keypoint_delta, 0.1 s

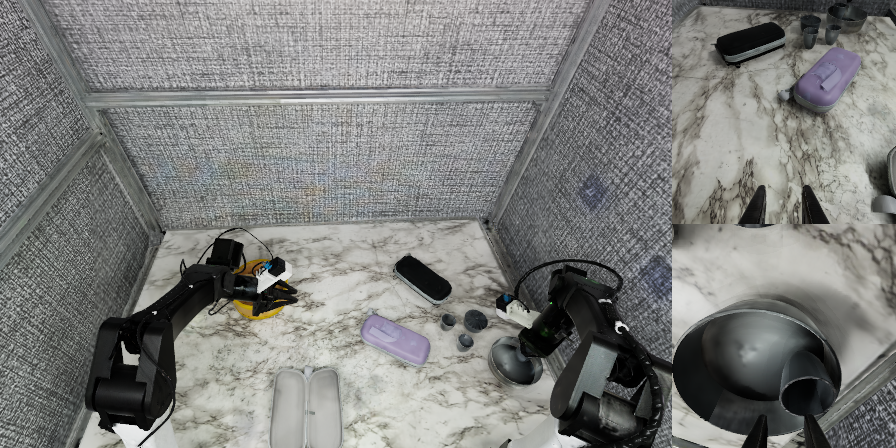R 466 784 341, -1 100 -1, 81 1 59, 22. L -104 721 447, 89 45 12, 14 -2 -99, 21. Camera 864, 0 72 69, 100 -1 0

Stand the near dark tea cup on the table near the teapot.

R498516499504500503496500497 L500500500501500496499500504
